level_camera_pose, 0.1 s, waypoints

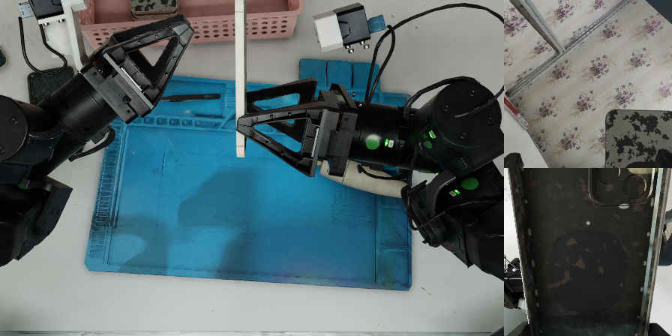R 1 546 240, -99 -10 13, 1 78 63, 70. L -71 533 322, 78 -27 56, 15 -79 -60, 86. Camera 859, 0 95 32, 100 0 0
R500636310401490513501578563070 L482633330578473556515421440086

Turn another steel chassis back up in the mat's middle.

R500636310401491513501578563030 L484630327579469552511423437087
